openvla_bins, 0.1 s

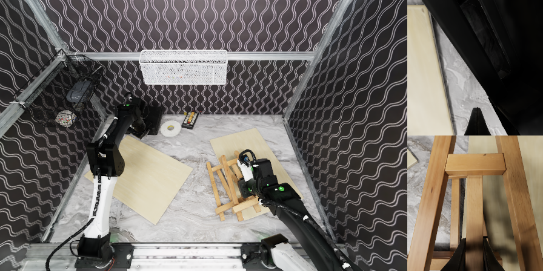R 164 192 725, -20 10 97, 94 -27 22, 19. L -327 -6 976, -2 42 91, 53 -76 37, 0. Camera 800, 0 -63 -78

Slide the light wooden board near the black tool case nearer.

128 128 128 128 128 128 11 128 128 128 128 127 128 0
